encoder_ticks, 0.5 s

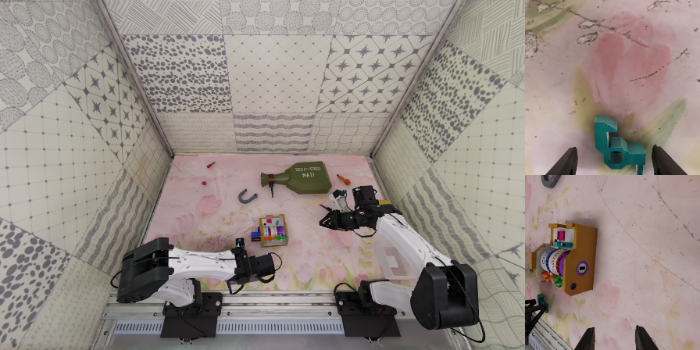R joints 5 71 47 -44 -35 6, 249 -184 127, 25 60 -76, 17 -80 -58, 31. L joints -74 78 37 -47 -18 -82, 98 133 25, 27 6 -96, 14 -99 -2, 57. Camera -128 62 882, 63 0 -77, 0 -100 0
2110,2855,2582,1545,1649,2120,31,1203,2939,2466,1508,1847,1110,57

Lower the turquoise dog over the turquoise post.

2110,2855,2582,1545,1649,2120,30,1211,2947,2467,1523,1852,1120,58
